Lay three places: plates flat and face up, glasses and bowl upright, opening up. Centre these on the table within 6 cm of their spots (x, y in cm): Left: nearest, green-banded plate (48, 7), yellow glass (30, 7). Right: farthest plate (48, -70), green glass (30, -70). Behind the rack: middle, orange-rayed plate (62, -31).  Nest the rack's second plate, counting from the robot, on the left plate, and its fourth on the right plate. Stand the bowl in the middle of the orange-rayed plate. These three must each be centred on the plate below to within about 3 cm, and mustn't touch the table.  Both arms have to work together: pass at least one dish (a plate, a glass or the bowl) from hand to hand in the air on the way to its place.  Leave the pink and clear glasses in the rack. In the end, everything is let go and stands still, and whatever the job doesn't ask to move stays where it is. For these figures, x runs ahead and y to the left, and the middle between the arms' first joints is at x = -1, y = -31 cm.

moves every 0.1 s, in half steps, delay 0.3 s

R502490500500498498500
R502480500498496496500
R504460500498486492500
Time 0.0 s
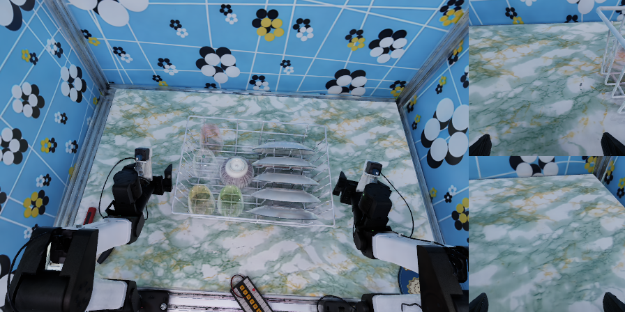C562 R595695335522544587597496477092 L440694345509544589599500490092

R508438502499480486500
R510430504499470478460
R504436504497460474460
R496450500493454468460
R486458499493450466475
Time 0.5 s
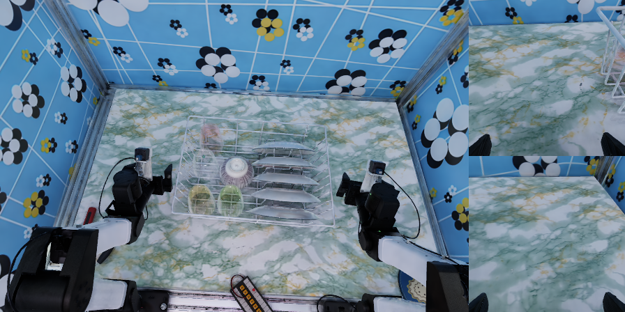C562 R596691334519545587598493482083 L440694345509544589599500490092

R468456499495448466484
R456452502496448464500
R442444503498448464500
R436442503498450464500
R428444503496450464500
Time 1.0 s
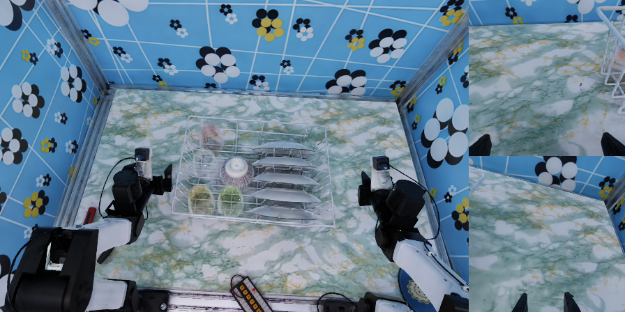C562 R597683333506546589597475506028 L440694345509544589599500490092

R420448502496450464500
R418454500496452464500
R420458498496454464500
R422460497496454464500
R424458499498456464500
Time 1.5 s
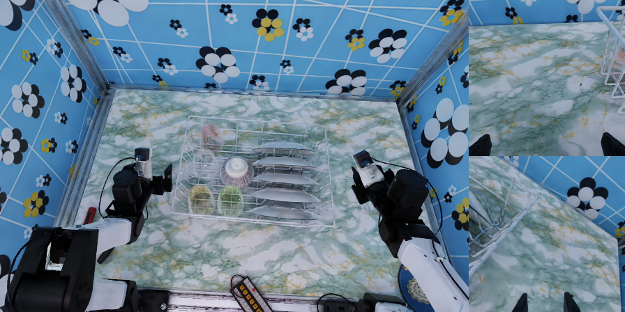C562 R587675334491548587585458532028 L440694345509544589599500490092

R426462499498456464500
R426468499496456464500
R430480503494460464500
R438486505495464466500
R452492504497472472500
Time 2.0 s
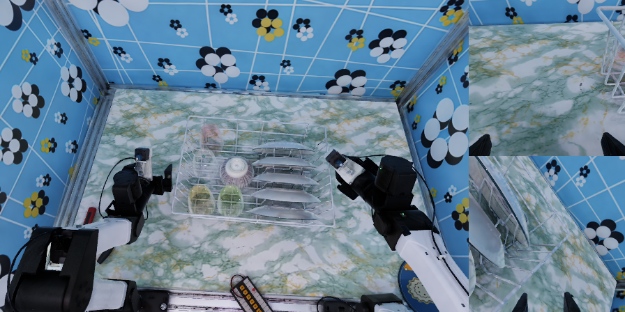C562 R570667334475553581559442556028 L440694345509544589599500490092

R466496505497478476500
R472496509499484480500
R475494513501486484500
R477492513501488488500
R482490511502490490500
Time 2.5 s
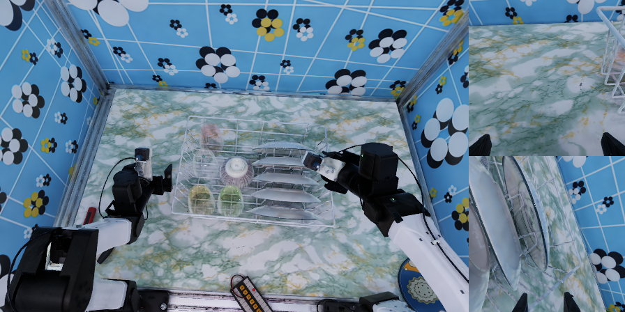C562 R559666335468561573535436569028 L440694345509544589599500490092

R483490513502492492500
R483492513504494494500
R483494513502494494500
R487490513504496494500
R491484512504498496500
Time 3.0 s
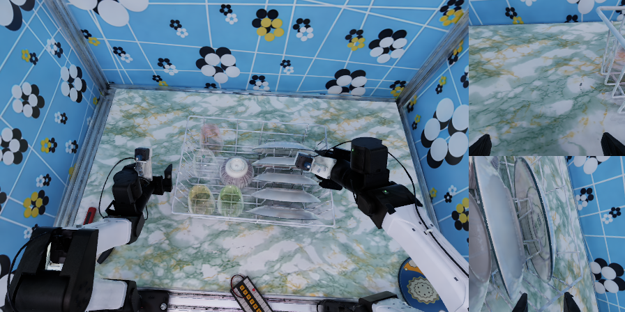C562 R555667337467564570526435572028 L440694345509544589599500490092

R494482510
R496482508
R496486506
R496486506
R496486506
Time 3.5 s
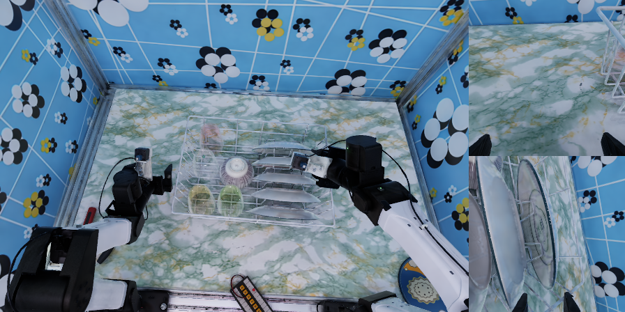C562 R553668337467565569523435572028 L440694345509544589599500490092

R496486506
R496486506
R496486506
R496488506
R496494502
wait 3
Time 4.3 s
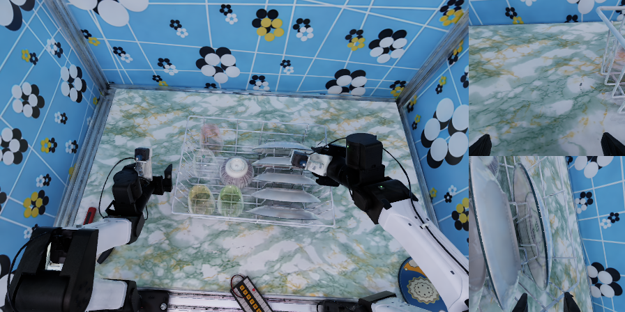C562 R553666338467564570523434571028 L440694345509544589599500490092

hold
R498502502
R496502506
R493502512
R489500519
R487502523
R485502527504502502500
R487504529506502504500
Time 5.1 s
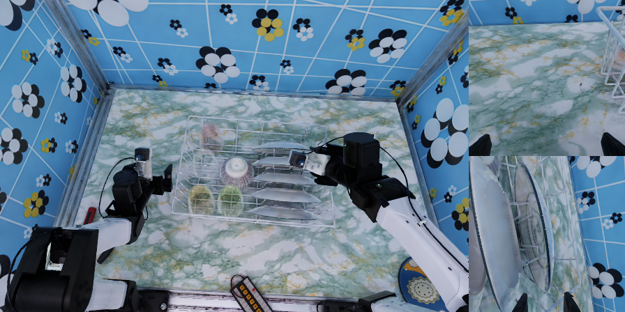C562 R552667339467565569522434572028 L440694345509544589599500490092

R487502533508502504500
R488500535508502504500
R488498535508502504500
R489492529508502506500
R491490526508502506500
